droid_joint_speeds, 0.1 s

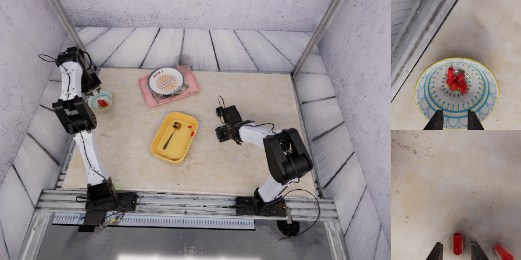R joints 24 95 47 -14 0 -1, 331 -157 36, 42 19 -89, 41 -91 0, 26. L joints 17 145 144 -80 0 -19, 494 464 109, 16 5 -99, 60 -80 6, 22. Camera -165 -37 951, 48 1 -87, 3 -100 1

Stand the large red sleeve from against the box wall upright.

[-0.03, -0.20, -0.84, 1.43, -0.03, -0.01, 0.69, 0.00, 0.00, 0.00, 0.00, 0.00, 0.00, 0.74]
